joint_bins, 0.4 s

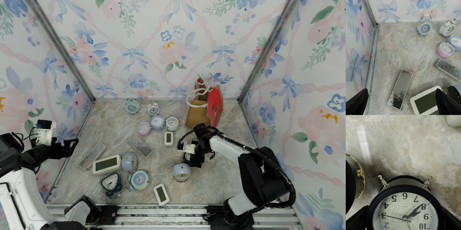R joints 21 94 53 -40 -18 -58, 262 -154 38, 3 33 -94, 98 -18 -3, 91. L joints 47 55 59 -53 39 36, 243 410 260, 80 -5 -59, -7 -100 0, 92. Camera -46 -48 796, 63 0 -78, 0 -100 0

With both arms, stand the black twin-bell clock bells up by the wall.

128 128 129 128 128 128 255 128 128 128 128 128 128 255
